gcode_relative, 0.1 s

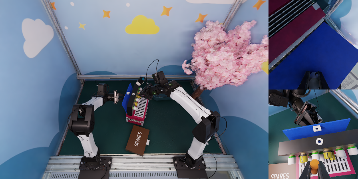R 363 12 272, 25 71 -66, 91 -41 -10, 13. L 411 122 179, 19 -96 -20, 76 1 65, 16. Camera -131 65 903, 65 -1 -76, -1 -100 1

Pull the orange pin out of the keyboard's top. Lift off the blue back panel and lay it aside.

T1 G91 G1 X-5.2 Y-9.2 Z-9.6 A-3.2 B1.6 C-1.5 S0.0
T2 G91 G1 X0.5 Y3.3 Z-2.2 A0.0 B0.0 C0.0 S0.0
